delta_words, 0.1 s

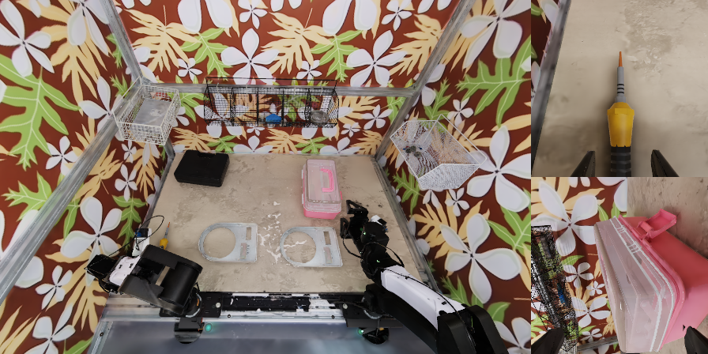R 319 724 423, -10 25 96, -1 97 -25, 88. L -400 798 303, 1 66 75, 100 -1 -1, 43. Camera 865, 1 77 63, 100 -1 0

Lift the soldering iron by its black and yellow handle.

R left 1 down 2 near 1 tipaway 0 close 1 L left 1 down 34 tipright 1 open 1
